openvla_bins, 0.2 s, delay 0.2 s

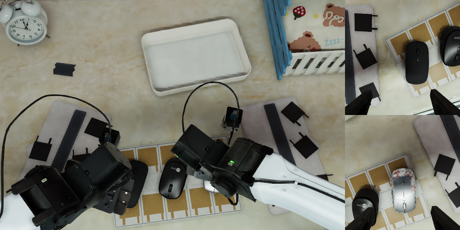R 102 101 785, 7 2 100, 97 22 -7, 78. L -140 141 762, 10 5 99, 95 30 -11, 81. Camera 868, 1 -39 -92

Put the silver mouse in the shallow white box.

128 135 148 127 127 125 231 128 128 128 128 128 128 237
